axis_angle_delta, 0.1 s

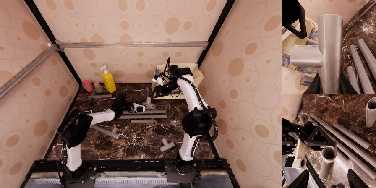R 372 -172 256, 6 65 -76, 50 -68 -54, 66. L 375 -106 168, 25 -95 -19, -61 0 -79, 32. Camera -55 -51 795, 64 -4 -77, -6 -100 1

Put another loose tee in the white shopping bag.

right position: 0.0 0.0 0.0; gripper: 6.6
left position: 0.1 0.1 0.2; rotation: 0.06 -0.61 0.79 0.5; gripper: 0.0
